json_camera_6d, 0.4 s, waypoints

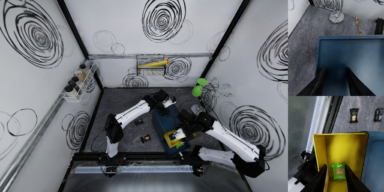R 233 267 662, -21 64 74, -34 -76 56, 44. L 168 109 770, 57 34 75, 36 71 -60, 52. Camera 893, 0 -65 -76
{"right": {"position": [0.233, 0.267, 0.662], "rotation": [-0.914, 0.135, -0.382, -0.344, -0.756, 0.556], "gripper": 0.044}, "left": {"position": [0.168, 0.109, 0.770], "rotation": [0.739, -0.612, -0.281, 0.363, 0.713, -0.600], "gripper": 0.052}}

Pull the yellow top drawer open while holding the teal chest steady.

{"right": {"position": [0.239, 0.277, 0.664], "rotation": [-0.924, 0.140, -0.356, -0.332, -0.755, 0.565], "gripper": 0.072}, "left": {"position": [0.161, 0.117, 0.777], "rotation": [0.761, -0.604, -0.236, 0.378, 0.709, -0.595], "gripper": 0.053}}
